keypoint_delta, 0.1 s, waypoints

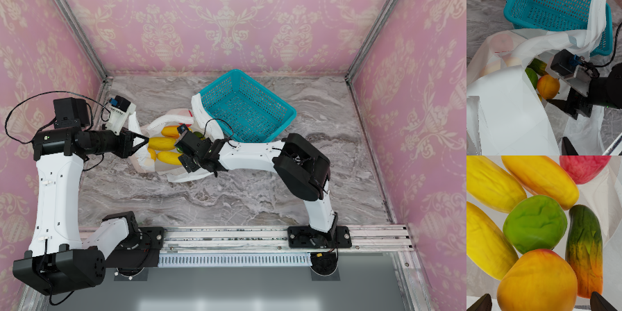R -128 790 442, -32 77 55, 80 -9 60, 79. L -257 612 390, 54 67 51, 81 -25 -53, 28. Camera 872, 1 88 48, 100 -1 0

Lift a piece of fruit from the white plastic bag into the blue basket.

R489523516499506488502504499 L500500500492502505507497496
